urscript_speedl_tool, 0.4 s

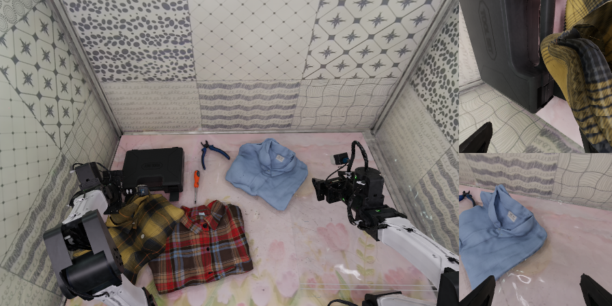R 309 724 491, -23 49 84, 96 0 27, 91. L -386 793 495, -4 78 63, 5 63 -77, 93. Camera 893, -1 77 64, 100 1 0

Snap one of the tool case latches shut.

speedl(in_tool([0.000, 0.000, 0.000, 0.00, 0.00, 0.00]), a=5) # right
rq_move(5) # right
speedl(in_tool([-0.008, -0.022, 0.017, 0.34, 0.00, 0.06]), a=5) # left
rq_move(0) # left
